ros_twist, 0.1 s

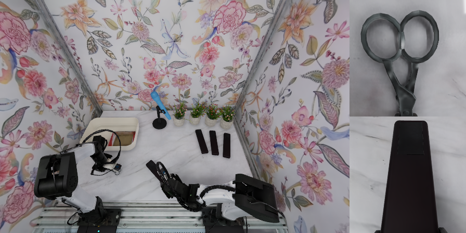R 161 -12 67, 58 55 -60, 71 -71 4, 47. L 249 352 18, -1 2 -100, -96 28 1, 10. Camera -112 -68 870, 68 0 -73, 0 -100 0

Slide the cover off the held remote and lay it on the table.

right_twist: {linear: {x: -0.002, y: -0.003, z: 0.001}, angular: {x: -0.01, y: 0.00, z: 0.02}}
right_gripper: {position: 0.001}
left_twist: {linear: {x: 0.000, y: 0.000, z: 0.000}, angular: {x: 0.00, y: 0.00, z: 0.00}}
left_gripper: {position: 0.000}
